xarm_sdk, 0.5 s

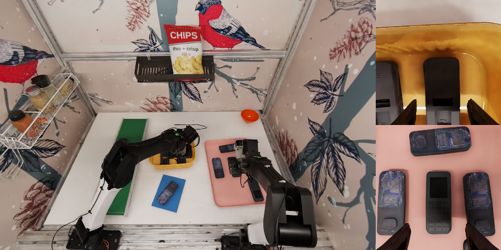R 323 -300 65, 47 6 -88, 13 -99 0, 66. L 397 -16 40, 36 2 -93, 8 -100 1, 61. Camera -131 -86 847, 68 4 -74, 4 -100 -1
right.set_servo_cartesian([323.2, -300.4, 65.2, 179.7, -28.2, 7.7])
right.set_gripper_position(638)
left.set_servo_cartesian([396.7, -15.9, 39.5, 179.5, -20.9, 5.0])
left.set_gripper_position(589)

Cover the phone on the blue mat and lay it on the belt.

right.set_servo_cartesian([323.2, -300.2, 65.2, 179.8, -28.2, 7.7])
left.set_servo_cartesian([396.3, -15.4, 32.8, 179.9, -20.6, 4.8])
left.set_gripper_position(588)
